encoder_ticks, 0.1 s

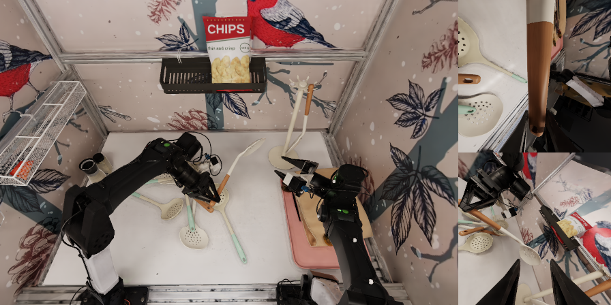R joints -11 58 36 20 -65 -52, 302 -214 305, 61 80 -2, 52 -38 77, 45. L joints -33 107 95 -69 48 -12, 249 -7 201, -32 -67 -67, -28 -60 74, 21. Camera -113 -56 874, 64 0 -77, -1 -100 0
1919,2705,2454,2274,1314,1453,45,1672,3262,3132,1261,2593,1908,21

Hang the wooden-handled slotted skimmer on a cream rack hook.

1934,2646,2374,2336,1265,1386,48,1627,3262,3184,1317,2650,1751,0
